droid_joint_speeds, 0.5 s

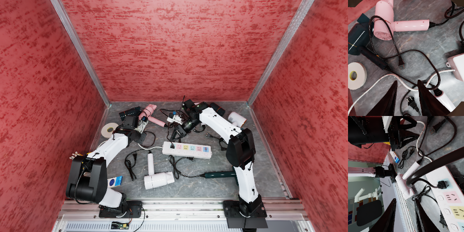R joints 32 125 114 -72 -53 -12, 306 45 184, -36 71 -61, 58 -34 -74, 36. L joints -8 88 55 -24 1 19, 373 246 105, 52 -8 -85, -42 -89 -17, 43. Camera -90 44 877, 62 0 -78, 0 -100 0

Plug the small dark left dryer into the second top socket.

[-0.01, -0.01, -0.06, 0.05, -0.19, 0.20, 0.62, 0.04, 0.23, 0.15, -0.02, -0.03, -0.35, 0.52]
